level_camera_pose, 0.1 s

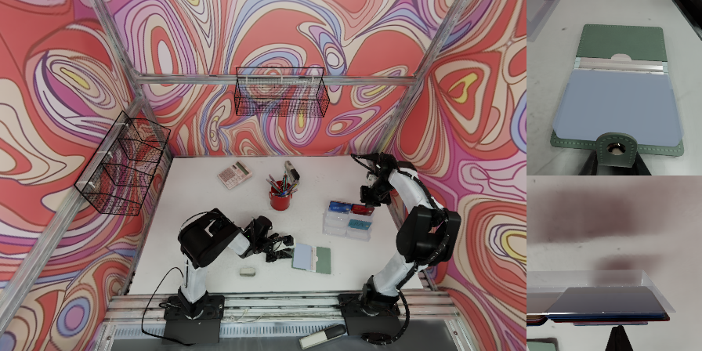R 428 753 462, 2 100 6, 98 -1 -19, 0. L 110 875 309, 86 51 -9, -9 -2 -100, 21. Camera 888, 0 77 63, 100 -1 0
R607688365502600506598499481000 L527719327586551491491498400021

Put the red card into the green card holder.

R607689365499600493598500481000 L527719327586551491491498400014
